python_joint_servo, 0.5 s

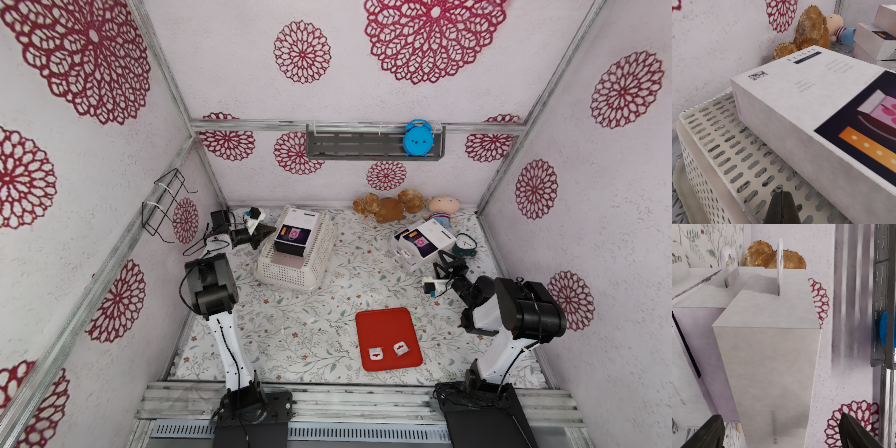R joints -13 104 17 82 -33 -91, 382 -293 133, 93 36 -6, 5 2 100, 68. L joints 15 135 102 -21 68 50, 548 291 133, 45 -84 -29, -88 -47 0, 0. Camera -119 87 937, 65 -3 -76, -5 -100 0
right.servo_j([-0.219, 1.817, 0.299, 1.431, -0.570, -1.596])
right.gripper.move(0.068)
left.servo_j([0.267, 2.356, 1.784, -0.358, 1.192, 0.880])
left.gripper.move(0.000)

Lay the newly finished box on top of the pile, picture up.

right.servo_j([-0.252, 1.703, 0.336, 1.278, -0.601, -1.601])
right.gripper.move(0.069)
left.gripper.move(0.001)
